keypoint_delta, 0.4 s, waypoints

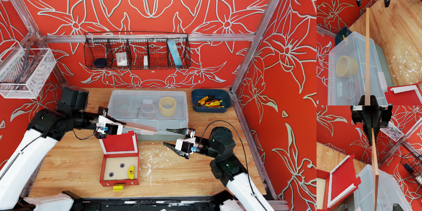R 31 561 321, -96 1 30, 23 -61 75, 44. L -138 537 361, 81 54 23, -21 64 -74, 4. Camera 877, -1 76 64, 100 1 0

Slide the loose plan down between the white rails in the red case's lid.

R500501500499503496501498503 L500504499500500497498508491
